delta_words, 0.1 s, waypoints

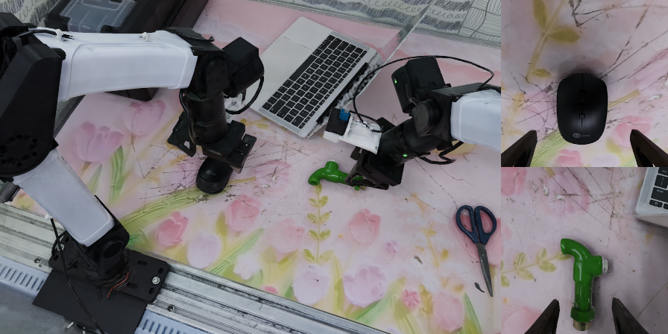R 167 645 393, -47 87 16, 34 1 94, 53. L -84 640 414, -1 100 0, 92 0 -40, 91. Camera 699, -3 85 52, 100 3 0

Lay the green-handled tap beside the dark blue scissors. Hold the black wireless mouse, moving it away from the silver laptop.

R left 4 down 11 cw 1 open 1 L left 1 down 13 tipnear 1 cw 1
